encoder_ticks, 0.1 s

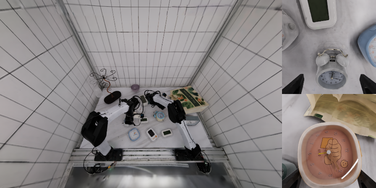R joints 32 143 117 -75 49 91, 443 -180 55, 30 -71 -63, -84 -52 18, 92. L joints -31 99 69 -61 -1 61, 259 151 81, 0 1 -100, -100 5 0, 92. Camera -54 60 800, 65 0 -76, 0 -100 0
2407,3677,3380,1198,2611,3078,92,1692,3173,2838,1351,2041,2747,92

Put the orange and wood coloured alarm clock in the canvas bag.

2392,3671,3375,1203,2662,3081,87,1692,3173,2838,1351,2041,2747,92
